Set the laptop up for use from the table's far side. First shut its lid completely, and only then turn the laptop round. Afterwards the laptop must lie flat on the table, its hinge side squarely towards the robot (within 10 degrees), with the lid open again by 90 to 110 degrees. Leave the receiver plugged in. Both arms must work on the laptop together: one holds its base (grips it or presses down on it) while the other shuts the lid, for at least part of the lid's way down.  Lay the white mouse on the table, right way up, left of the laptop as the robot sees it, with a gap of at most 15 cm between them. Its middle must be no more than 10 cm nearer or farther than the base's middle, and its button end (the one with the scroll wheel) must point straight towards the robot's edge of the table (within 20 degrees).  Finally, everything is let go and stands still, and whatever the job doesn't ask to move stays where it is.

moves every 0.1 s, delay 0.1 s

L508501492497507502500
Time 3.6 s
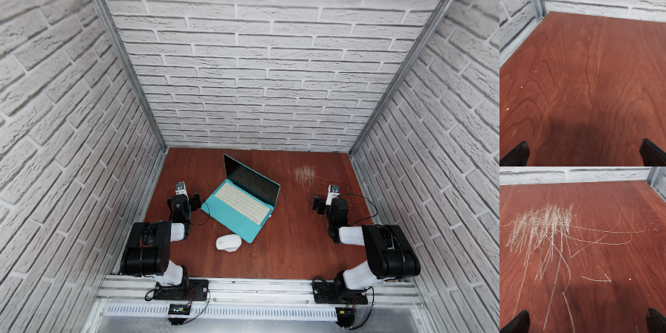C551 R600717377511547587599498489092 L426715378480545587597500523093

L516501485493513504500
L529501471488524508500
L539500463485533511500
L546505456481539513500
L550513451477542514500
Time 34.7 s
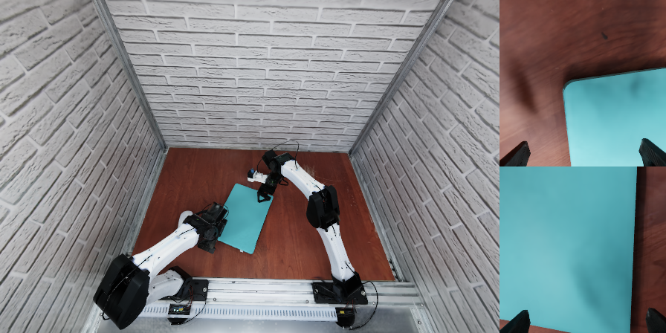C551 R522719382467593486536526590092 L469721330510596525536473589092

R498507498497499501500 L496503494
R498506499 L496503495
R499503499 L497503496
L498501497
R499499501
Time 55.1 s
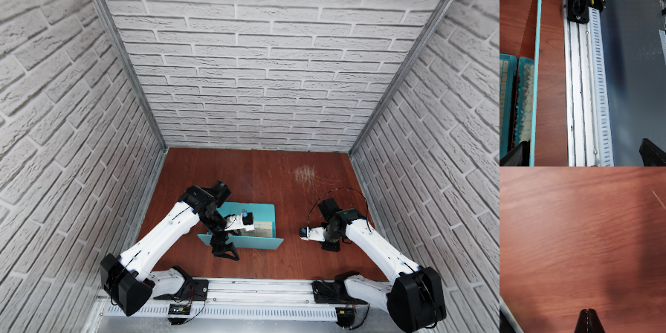C551 R584715324502600498515502599000 L497676306560571462494457410092

R505491517500489501500 L501499516505497500500
R500494510500492502500 L502495528505498500500
R497495506501495502500 L503488548510498498500
R497495505501497502500 L503481562516499495500
R497495505501498502500 L501481560520501494500
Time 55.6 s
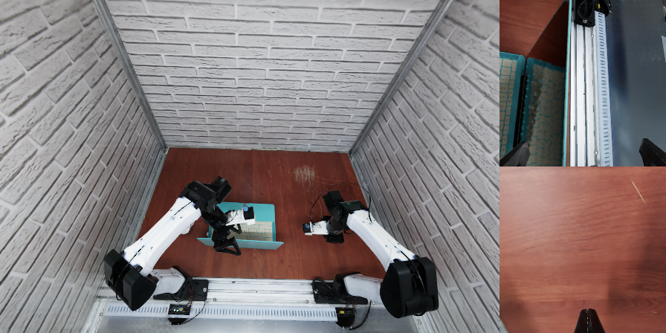C551 R587713329503600497506503600000 L498674314561571465499457410092

R497495505 L500485553521502494500
R497496505 L500490537519503496500
R497497504 L500493529516502497500
R497499501 L500496520513502498500
R497500500 L500498515511501499500
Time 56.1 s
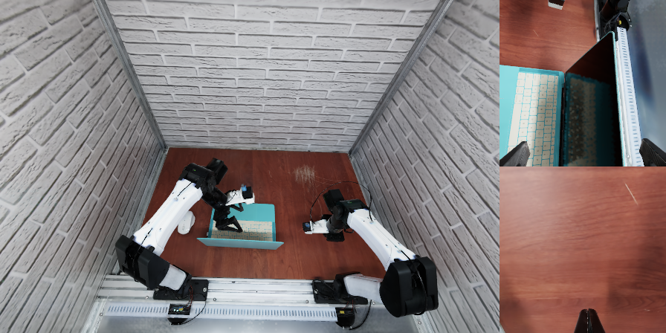C551 R587712331503600498504502600000 L498669329565571475497469405092

R498500500 L500499512510501499500
L500498511510501499500
L500498510510501499500
L500498510509500500500
L499498509508500500500
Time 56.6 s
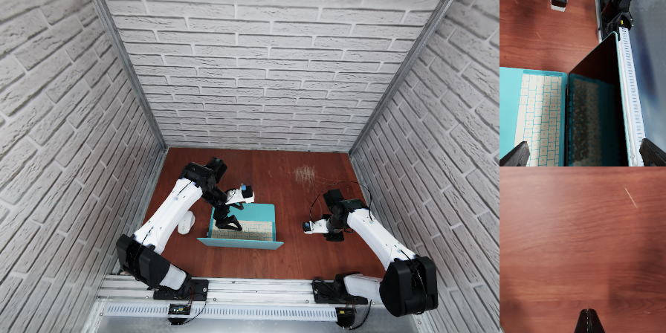C551 R586712330501600498504502600000 L498669331566571476496471404092

L499498506506500500500
L499497503505500500500
L499497501503500500500
L499497499
L500497498
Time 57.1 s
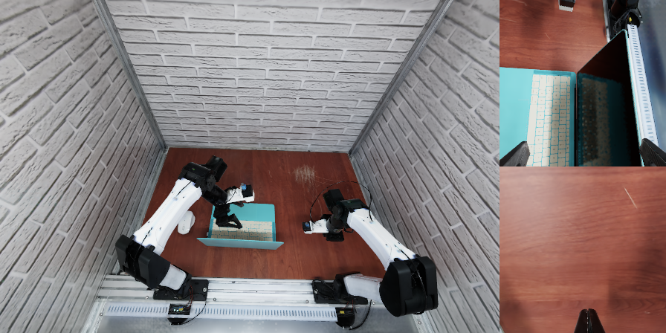C551 R586712330501600498504502600000 L498669333565573480496477403092

L500498499
hold
hold
hold
L500501498
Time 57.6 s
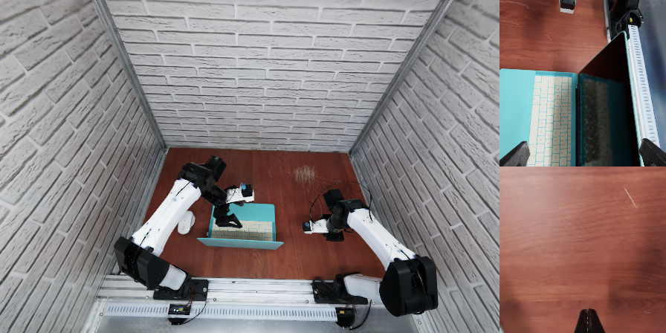C551 R586712331501600498504502600000 L498668333566573481496478402092

L500501498
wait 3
R500500500500500500540
R500500500500500500540
R500500500500500500540
R500500500500500500540
R500500500500500500540
R500500500500500500527
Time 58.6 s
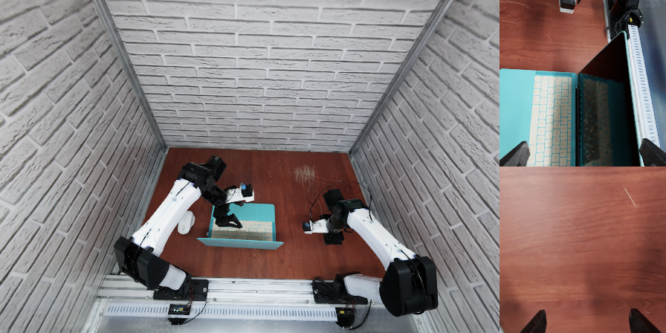C551 R586712331501600498504502600074 L498668333566573481496478403092

R500500500500500500510
hold
hold
hold
hold
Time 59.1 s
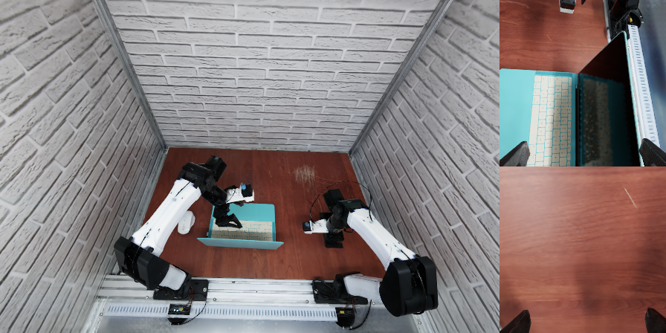C551 R586712331501600498504502600091 L498668333566573481496478403092

hold
hold
hold
hold
hold
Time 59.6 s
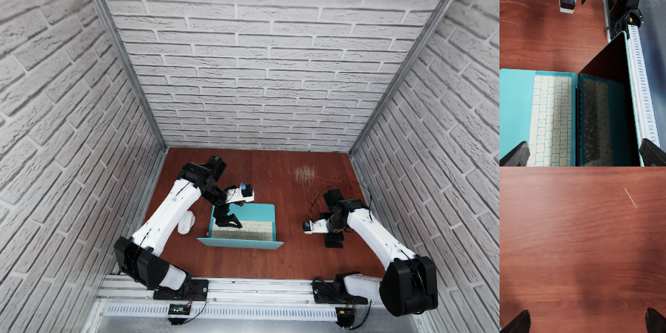C551 R586712331501600498504502600091 L498668333566573481496478403092

hold
hold
hold
hold
hold
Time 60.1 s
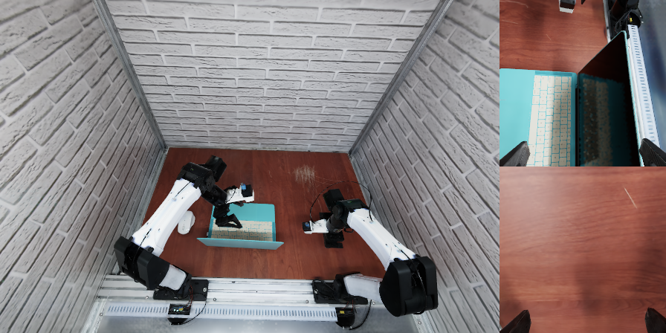C551 R586712331501600498504502600091 L498668333566573481496478403092

done
